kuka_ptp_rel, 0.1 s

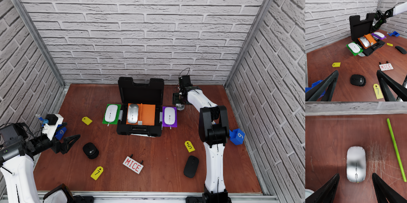R joints 9 130 106 -35 4 8, 557 -231 63, 50 0 -87, -1 -100 -1, 73. L joints 36 51 48 -55 62 55, 239 292 244, 72 -57 -40, -62 -78 0, 91. Camera -119 -43 881, 63 -1 -77, 0 -100 2

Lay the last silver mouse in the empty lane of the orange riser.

R: PTP_REL {A1 -0.09, A2 0.75, A3 0.18, A4 0.48, A5 -0.05, A6 -0.08}
R: GRIP(72.7)
L: GRIP(92.2)
